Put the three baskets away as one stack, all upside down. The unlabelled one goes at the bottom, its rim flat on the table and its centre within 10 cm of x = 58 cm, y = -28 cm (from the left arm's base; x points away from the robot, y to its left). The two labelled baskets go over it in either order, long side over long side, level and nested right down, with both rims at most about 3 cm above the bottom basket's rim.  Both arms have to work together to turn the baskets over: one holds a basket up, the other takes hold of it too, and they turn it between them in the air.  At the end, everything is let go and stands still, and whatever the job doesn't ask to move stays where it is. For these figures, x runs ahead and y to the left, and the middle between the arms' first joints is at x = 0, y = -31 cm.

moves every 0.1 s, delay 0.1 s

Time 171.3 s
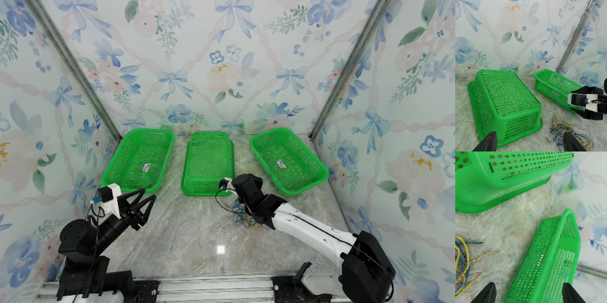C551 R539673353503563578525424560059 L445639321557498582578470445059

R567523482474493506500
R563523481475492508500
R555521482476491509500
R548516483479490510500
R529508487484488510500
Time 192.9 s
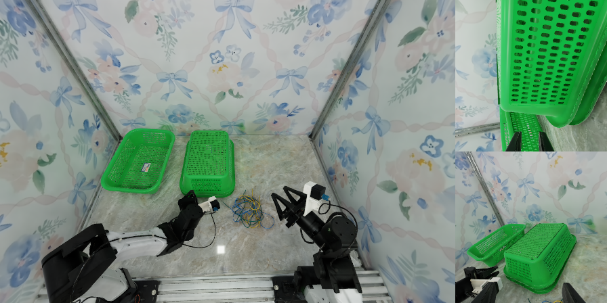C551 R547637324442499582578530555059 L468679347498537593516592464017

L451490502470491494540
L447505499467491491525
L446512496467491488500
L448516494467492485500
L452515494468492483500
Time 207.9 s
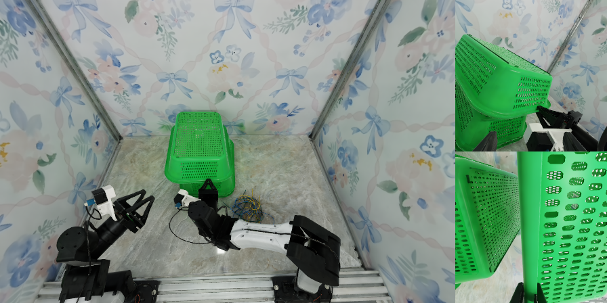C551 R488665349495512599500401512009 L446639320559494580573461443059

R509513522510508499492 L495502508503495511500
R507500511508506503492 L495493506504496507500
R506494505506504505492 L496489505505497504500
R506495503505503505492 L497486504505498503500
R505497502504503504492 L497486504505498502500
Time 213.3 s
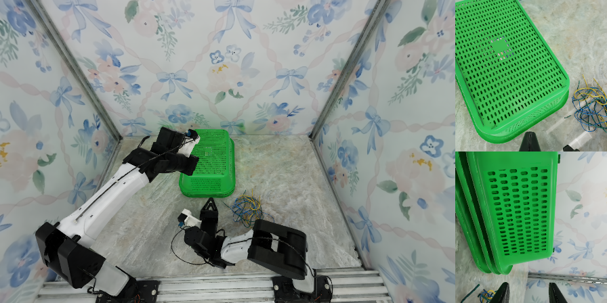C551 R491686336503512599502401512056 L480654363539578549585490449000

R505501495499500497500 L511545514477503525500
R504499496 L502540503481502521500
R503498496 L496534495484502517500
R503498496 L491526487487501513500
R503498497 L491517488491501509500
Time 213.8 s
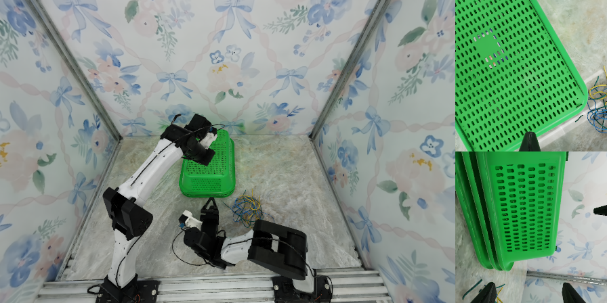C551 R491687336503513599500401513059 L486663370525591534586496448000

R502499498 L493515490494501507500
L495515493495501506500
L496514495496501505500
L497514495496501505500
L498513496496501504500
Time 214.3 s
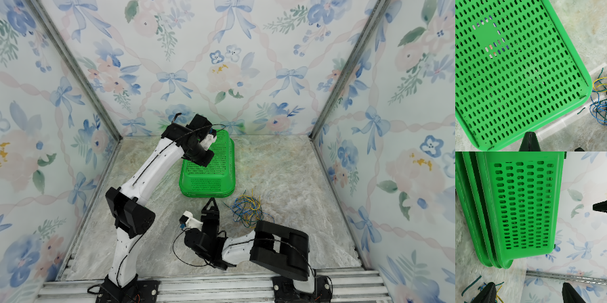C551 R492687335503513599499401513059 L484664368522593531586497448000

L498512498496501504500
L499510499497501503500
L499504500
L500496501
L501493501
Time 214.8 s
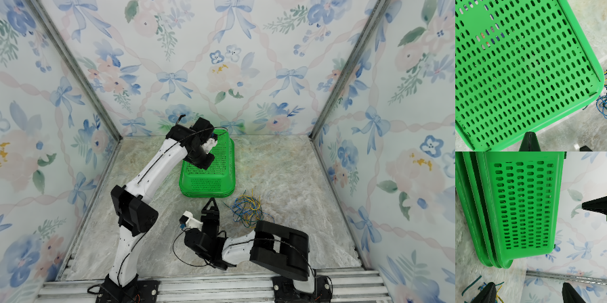C551 R492687335503513599499401513059 L484668368518595527585498447000

L501493501
L501495501
L500497500
L500498500
L500498500
L500498500
L500498500
L500498500
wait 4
L500505499
L500511499
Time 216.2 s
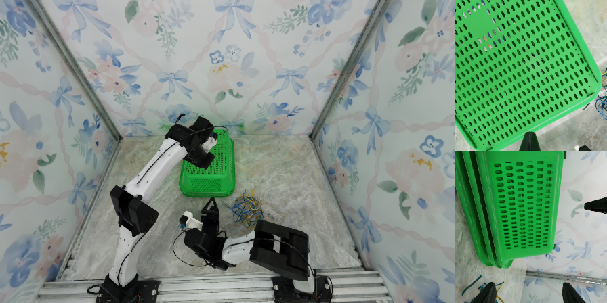C551 R492687335503513599499401513059 L484667368519594528585498447000

L500520498
L502523500
L503521502504499497500
L504517504505500497500
L505511505505500497500
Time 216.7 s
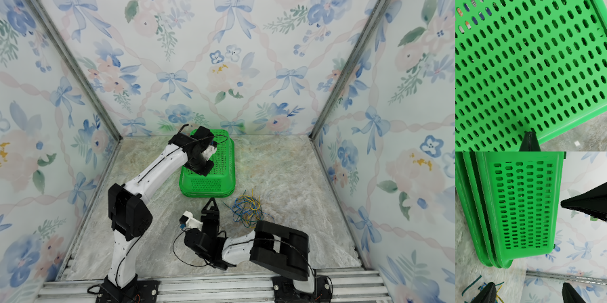C551 R492687335503513599499401513059 L483678365517595525585498447000

L505511505504500497500
L504511503
L502510500
L502510499
L501509497
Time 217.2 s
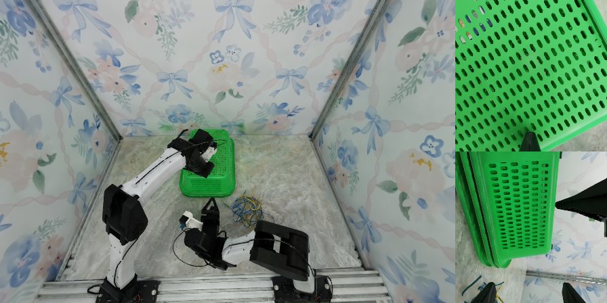C551 R492687335503513599500401513059 L484679367520593530585498447000

L500499495
L500489493
L493468481
L487448472
L474443457499499501540
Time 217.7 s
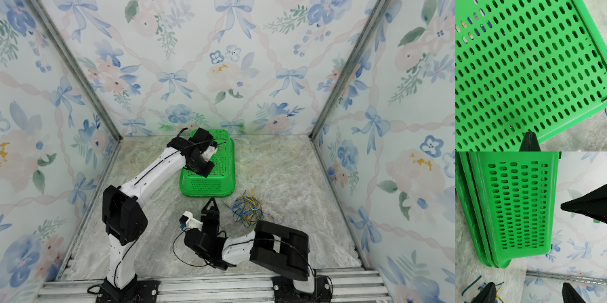C551 R492687335503513599500401513059 L483674364520594529584498446000

L464441446499499500540
L465456449499498501540
L471475458497498502520
L483497477495498503513
L491512489493499504500
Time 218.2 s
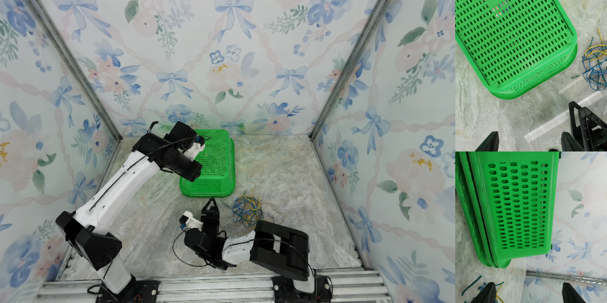C551 R492687335503513599500401513059 L474652348522592533584499446058

L495514495494499503500
L497512497495499502500
L498512498496499502500
L498511498496499502500
L499510498496499502500
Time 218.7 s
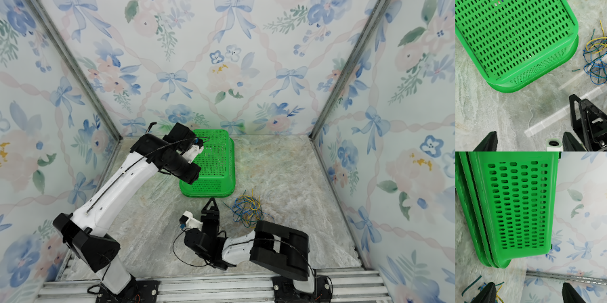C551 R492687335503513599500401513059 L473654347521593531584499446058

L500507499497499501500
L500506500
L500504501
hold
hold
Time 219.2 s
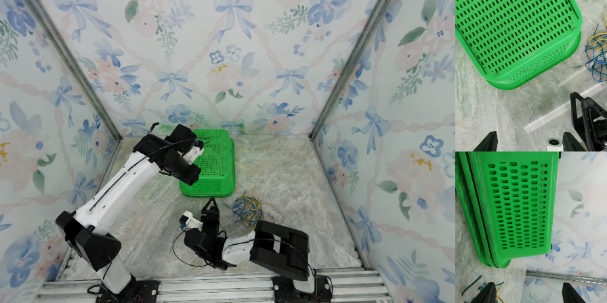C551 R492687335503513599500401513059 L473655347520594529585498447058

hold
hold
hold
hold
hold
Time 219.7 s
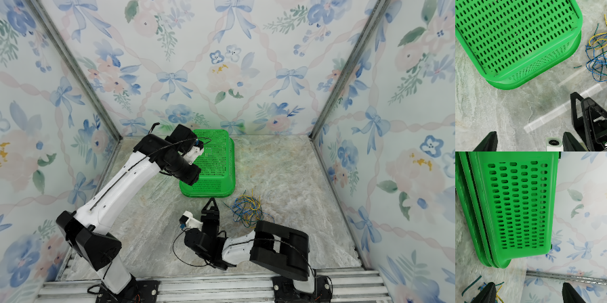C551 R492687335503513599500401513059 L473656347520594529585498447058

hold
hold
hold
hold
hold
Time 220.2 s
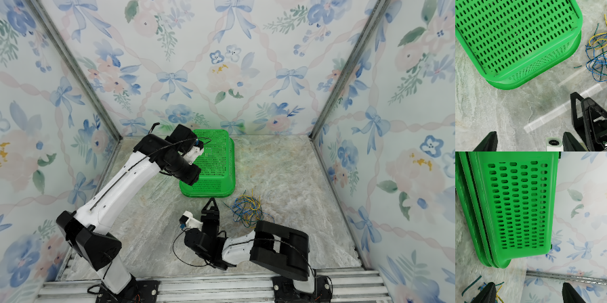C551 R492687335503513599500401513059 L473656347520594529585498447058

hold
hold
hold
hold
hold
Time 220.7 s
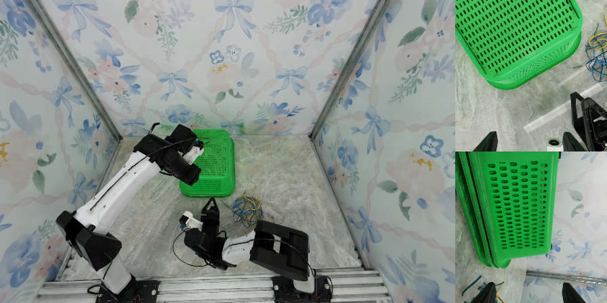C551 R492687335503513599500401513059 L473656347520594529585498447058

done
